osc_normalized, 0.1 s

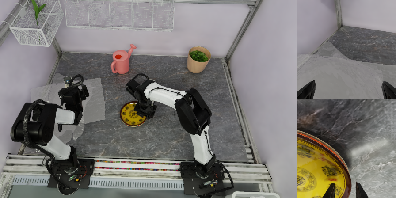R 256 -30 40, -2 -2 -100, -35 -94 2, 29. L 381 364 99, 87 39 -31, 40 -92 -4, 92. Camera -184 -35 901, 54 -1 -84, 3 -100 3

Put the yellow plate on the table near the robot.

[-0.003, 0.001, -0.002, 0.000, 0.000, 0.000, 0.39, 0.000, 0.000, 0.000, 0.000, 0.000, 0.000, -1.00]
